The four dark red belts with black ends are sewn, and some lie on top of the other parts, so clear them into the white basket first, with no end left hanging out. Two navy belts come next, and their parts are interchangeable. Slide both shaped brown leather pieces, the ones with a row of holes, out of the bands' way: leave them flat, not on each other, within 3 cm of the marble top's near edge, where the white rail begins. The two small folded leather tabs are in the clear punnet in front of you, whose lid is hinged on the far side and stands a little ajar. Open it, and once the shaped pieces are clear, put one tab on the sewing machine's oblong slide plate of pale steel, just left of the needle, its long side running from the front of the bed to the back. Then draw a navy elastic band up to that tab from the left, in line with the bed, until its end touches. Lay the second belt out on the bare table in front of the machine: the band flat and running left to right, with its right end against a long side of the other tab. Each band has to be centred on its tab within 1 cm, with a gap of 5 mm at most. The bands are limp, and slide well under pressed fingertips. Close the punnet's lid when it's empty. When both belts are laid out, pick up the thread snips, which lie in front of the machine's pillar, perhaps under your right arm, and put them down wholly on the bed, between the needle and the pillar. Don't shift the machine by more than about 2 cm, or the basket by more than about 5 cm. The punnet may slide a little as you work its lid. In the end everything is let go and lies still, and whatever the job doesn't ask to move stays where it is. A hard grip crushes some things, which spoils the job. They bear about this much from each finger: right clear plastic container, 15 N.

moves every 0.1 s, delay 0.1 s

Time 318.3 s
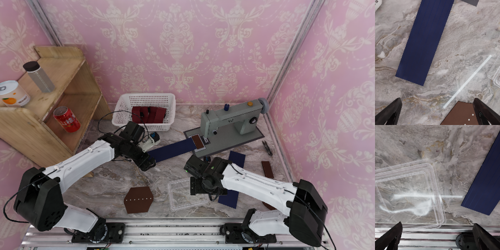C551 R524692319500599516600501497094 L456687349530592526566500425094

R523504514498501500500
R524505516498501500500
R530505524498504500500
R521505516
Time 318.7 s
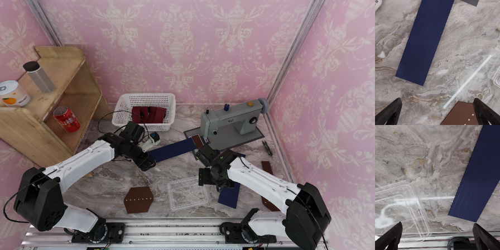C551 R533692326501599516599500490094 L456687349530592526566500425094

R519507516498501500500
R519507520499501501500
R526507528499504501500
R517505521
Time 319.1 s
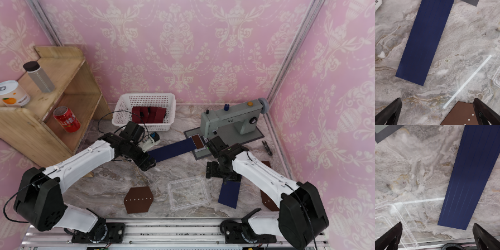C551 R543695334504599513598498483094 L456687349530592526566500425094

R514503522500501502500
R516502526501502502500
R523503533501505502500
R516503525501503502500
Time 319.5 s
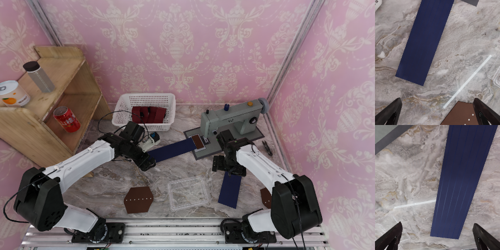C551 R550696341505599512597498478094 L456687349530592526566500425094

R514503524501502502500
R517503526502502502500
R521504531502504502500
R517503525502504501500
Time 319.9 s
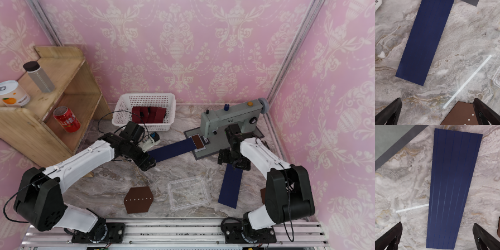C551 R557697348506599512596498472094 L456687349530592526566500425094

R512502521501502502500
R510501518501502502500
R510502518
R510502515501502501500
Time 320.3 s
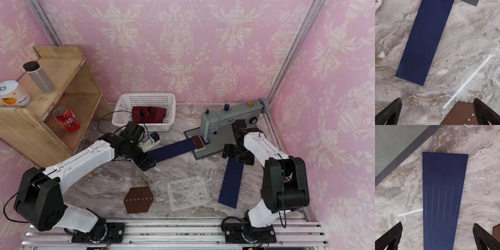C551 R562698355506599513595498469094 L456687349530592526566500425094

R506502512
R504501510501501501500
R504501510
R504501509500502502500
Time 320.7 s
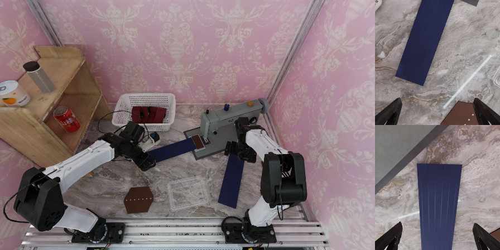C551 R564699358506599513595498468094 L456687349530592526566500425094

R504502509
R504502508500502502500
R502501505
R500500503
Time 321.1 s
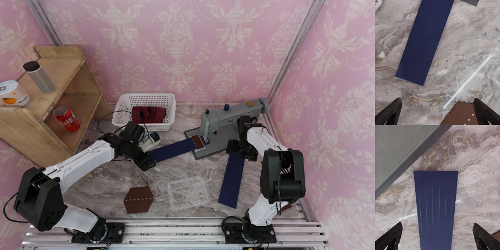C551 R567699360507599512594498466094 L456687349530592526566500425094

R498500502
R498500502
R498500502
R498500501
R498501501
hold
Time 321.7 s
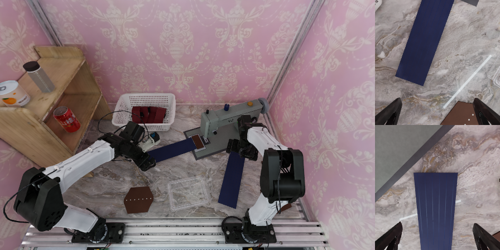C551 R566699360506599513594499466094 L456687349530592526566500425094

hold
hold
hold
hold
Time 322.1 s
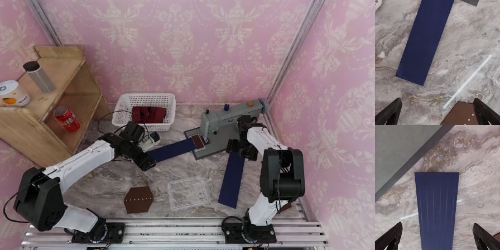C551 R566699360505599512594499466094 L456687349530592526566500425094

R498514499
R497525498
R496530496
R497531494
R497526498
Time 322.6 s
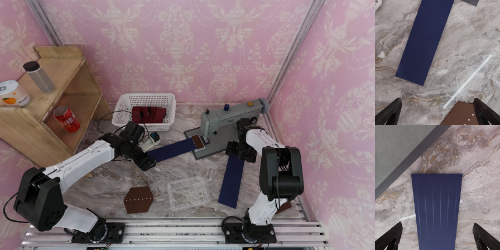C551 R566706360505599512594499466094 L456687349530592526566500425094

R497523499
R497521498
R497518497
R497516496
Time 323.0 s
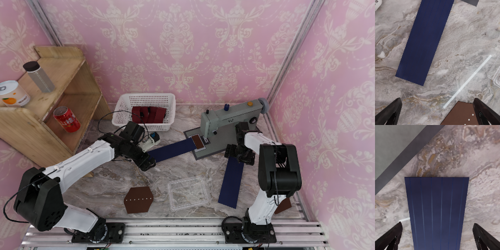C551 R566712361505599513594500466094 L456687349530592526566500425094

R497514496
R497514495
R497515494
R497514493
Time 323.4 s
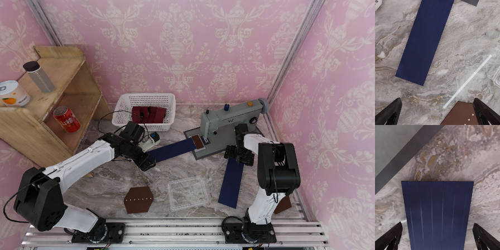C551 R566714361505599514594500466094 L456687349530592526566500425094

R497511493
R497507493
R497505493
R497506492
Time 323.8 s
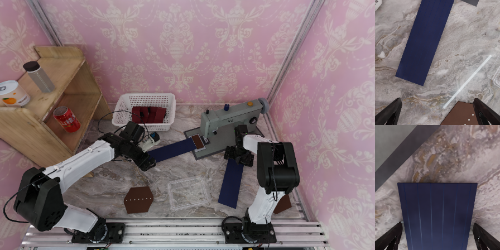C551 R566716362505599515594500466094 L456687349530592526566500425094

R497506492
R497505493
R497504493
R497504493
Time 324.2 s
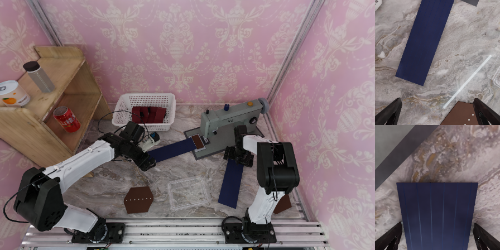C551 R566716361506599515594499465095 L456687349530592526566500425094

R497503494
R497504493
R497504493
R498504493
R498504493
R497504494
R497504493
R497504493
R498504494498500500494
R498504493498500500494
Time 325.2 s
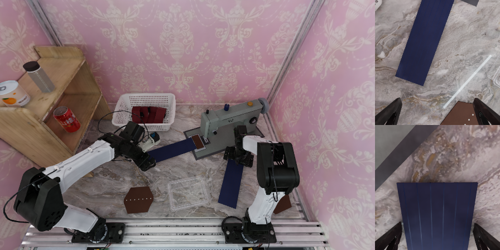C551 R566716361506599515594499465093 L456687349530592526566500425094

R498503494498499501489
R499503493497499501489
R499503494497499501489
R499503494497499501491
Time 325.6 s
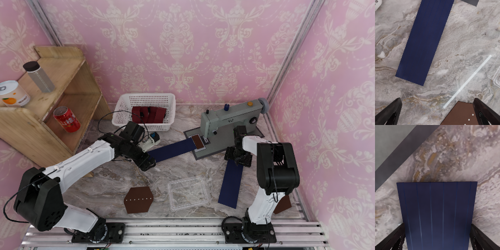C551 R566716361507599516594499465083 L456687349530592526566500425094

R499503494497499501494
R499503494497499501494
R499503494497499501504
R499503494497499501500
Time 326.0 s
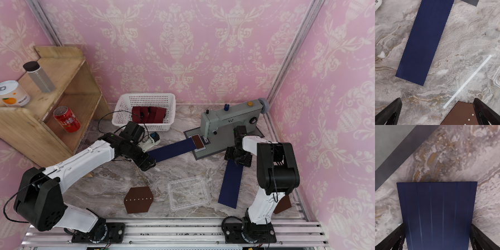C551 R566716361507599516594499465083 L456687349530592526566500425094

R499503494
R499503494
R499503494
R499503494
R499503494
R499503494
R499503494
R499503494
R499503494
R499503494
R499503494
R502497497497502501500
R505490499497505501500
R510491498497513501500
R515491499498519500500
R521491503501525499500
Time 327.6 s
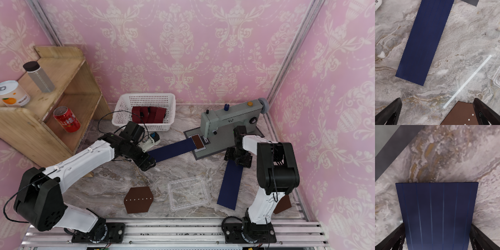C551 R566716359505599511591500460083 L456687349530592526566500425094

R524492505502528498500
R525492507503529497500
R525491508503530497500
R526491508503530496500
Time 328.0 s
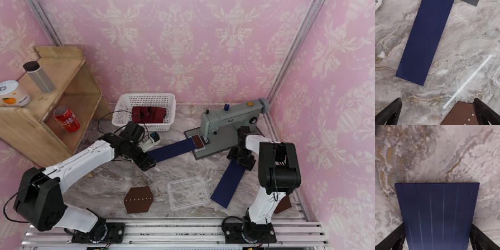C551 R570716357505600507579500439083 L456687349530592526566500425094

R526491508503530495500
R524491507503530494500
R523491506503530494500
R522491504503531493500
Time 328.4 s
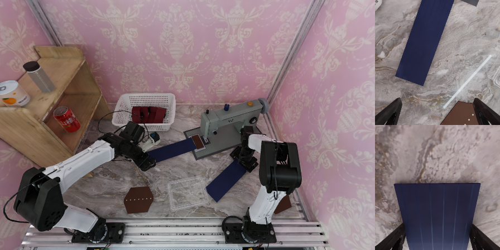C551 R572716356505600504561500421083 L456687349530592526566500425094

R522492502503531492500
R522492500503531492500
R522493498502531492500
R522494496502530492500
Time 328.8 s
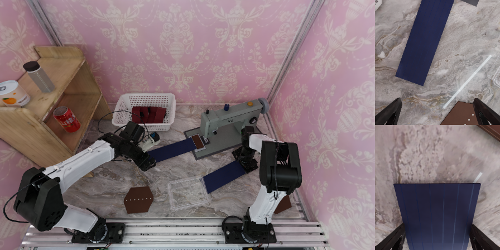C551 R573716355506600502539500408083 L456687349530592526566500425094

R523494494501528491500
R523495493501524491500
R523496491500523491500
R523496489500523491500
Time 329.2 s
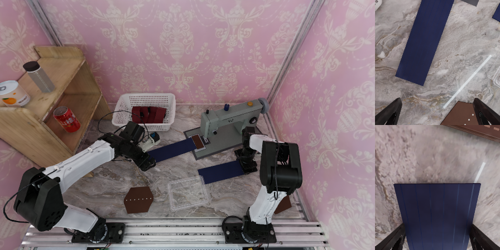C551 R574716354507600502519500402083 L456687349530592526566500425094

R522497488499523492500
R521497490499518492500
R519497492499513492500
R517496493498508492500
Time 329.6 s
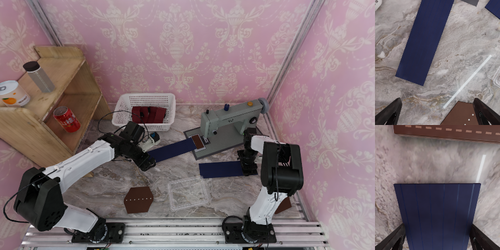C551 R576716352507600501503500400083 L456687349530592526566500425094

R516496494498505492500
R516496495498504493500
R516497495498504493500
R515496495499503493500
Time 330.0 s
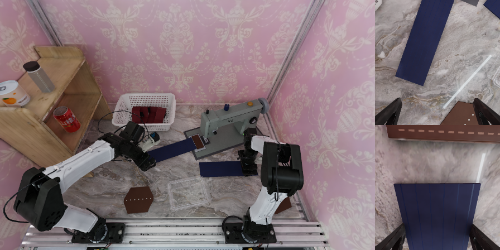C551 R576716352508600500501500400083 L456687349530592526566500425094

R514497496499502493500
R512497497499502494500
R512497497499501494500
R511497498499501494500
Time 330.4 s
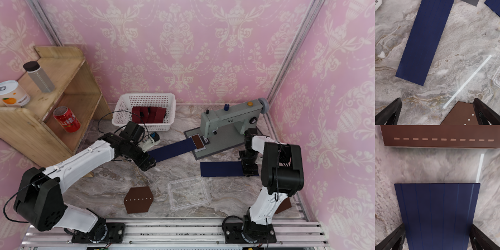C551 R578716351510599499499499400083 L456687349530592526566500425094

R508497499500500496500
R503497502
R501498503
R499498504
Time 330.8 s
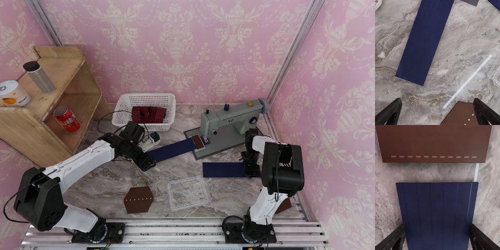C551 R580716349514599497499497400083 L456687349530592526566500425094

R498498504
R498498504
R498498504
R498498504
R498498504
R498498504
R498498504
R501498505
R505499505
R507499505
R507499506
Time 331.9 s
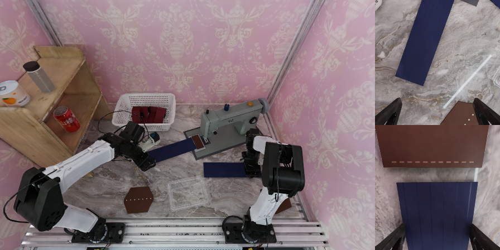C551 R582716349514599497498497400083 L456687349530592526566500425094

R505500507
R504500507
R503499508
R503499508
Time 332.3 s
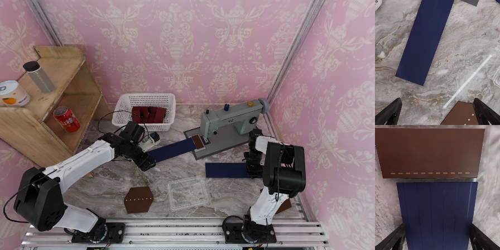C551 R584716349514599496498497400083 L456687349530592526566500425094

R503499509
R503499509
R502500509
R500500510
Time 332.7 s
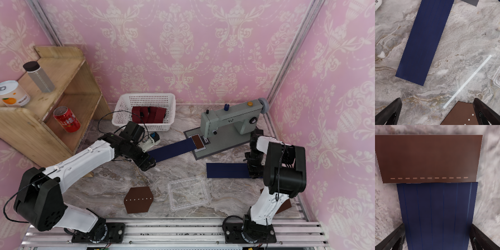C551 R585716348514599496498496400083 L456687349530592526566500425094

R499499510
R499500510
R499499510
R499500509
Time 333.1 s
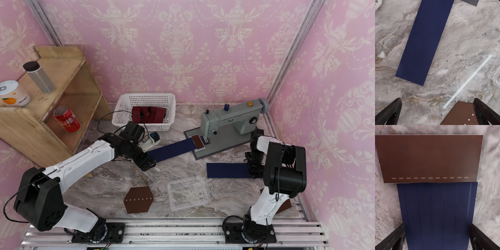C551 R585715349515599497498497400083 L456687349530592526566500425094

R499501507
R498503503
R498503501
R498501500
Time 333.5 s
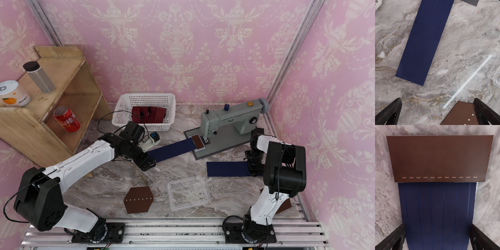C551 R585715351514599499499499400083 L456687349530592526566500425094

hold
hold
hold
R500500499500500499514
